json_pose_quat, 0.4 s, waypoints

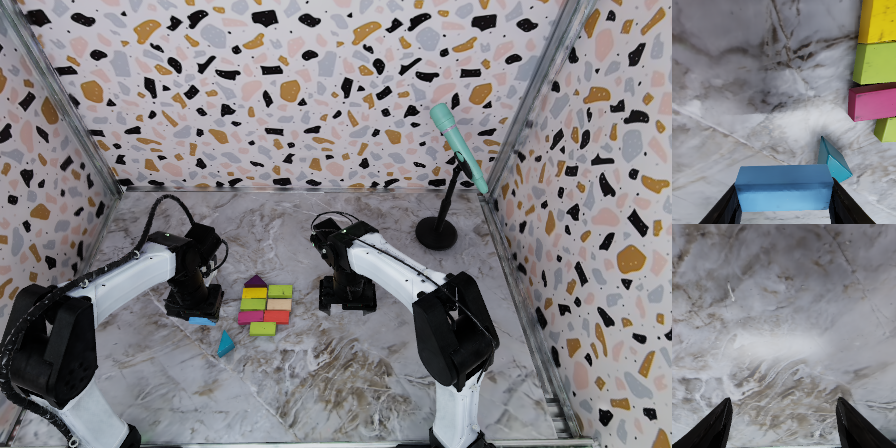R 290 -115 96, -3 -2 -100, -3 -100 2, 74. L 286 207 77, -1 1 -100, -8 -100 -1, 57. Camera -129 -63 897, 64 -3 -77, -2 -100 3
{"right": {"position": [0.290, -0.115, 0.096], "rotation": [0.009, 1.000, -0.015, -0.014], "gripper": 0.074}, "left": {"position": [0.286, 0.207, 0.077], "rotation": [0.006, -0.999, 0.040, 0.006], "gripper": 0.057}}

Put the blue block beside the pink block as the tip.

{"right": {"position": [0.290, -0.127, 0.090], "rotation": [-0.002, 1.000, -0.005, 0.003], "gripper": 0.075}, "left": {"position": [0.265, 0.140, 0.083], "rotation": [-0.001, -1.000, 0.006, 0.001], "gripper": 0.051}}
